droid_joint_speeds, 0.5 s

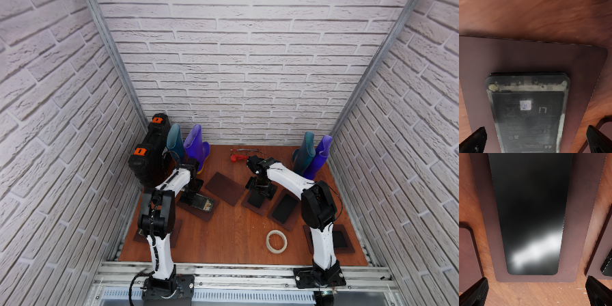R joints 29 121 99 -67 0 62, 360 -110 72, 0 0 -100, -56 -83 0, 93. L joints -11 117 86 -56 0 -78, 384 229 42, 3 0 -100, 92 -40 3, 93. Camera -78 74 936, 64 -4 -77, -6 -100 1

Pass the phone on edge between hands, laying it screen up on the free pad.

[0.00, 0.00, 0.00, 0.00, 0.00, 0.00, 0.00, -0.01, 0.00, 0.00, 0.01, -0.01, 0.00, 0.00]
